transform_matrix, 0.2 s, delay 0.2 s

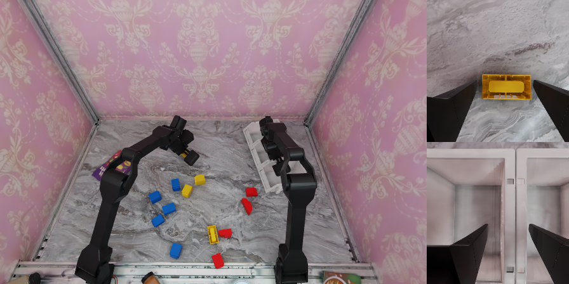R 432 -347 54, 7 -37 -93, -98 -21 1, 59. L 499 63 21, 29 -28 -92, -68 -73 0, 81. Camera -121 -64 880, 63 0 -78, 1 -100 0
right matrix: 0.197 -0.978 0.066 0.432 -0.906 -0.207 -0.369 -0.347 0.374 0.013 -0.927 0.054; gripper: 0.059
left matrix: 0.671 -0.682 0.291 0.499 -0.624 -0.731 -0.276 0.063 0.401 0.003 -0.916 0.021; gripper: 0.081

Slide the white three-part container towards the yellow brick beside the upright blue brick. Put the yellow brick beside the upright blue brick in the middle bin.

right gripper: 0.019
left matrix: 0.670 -0.683 0.292 0.499 -0.624 -0.731 -0.276 0.063 0.402 0.003 -0.916 0.020; gripper: 0.041
